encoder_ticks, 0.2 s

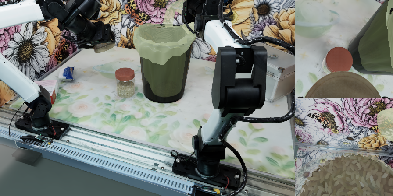R joints 22 65 64 5 -15 87, 347 -121 431, 81 59 6, 9 -2 -100, 80. L joints -49 59 67 -57 -25 -53, 230 145 272, 71 -17 -68, 9 -94 32, 79. Camera -580 -327 668, 77 29 -57, 35 -94 0
2297,2791,2773,2105,1883,3039,80,1489,2724,2816,1400,1762,1450,79

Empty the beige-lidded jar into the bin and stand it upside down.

2268,2851,2859,2031,1868,2921,39,1505,2770,2768,1478,1776,1537,38
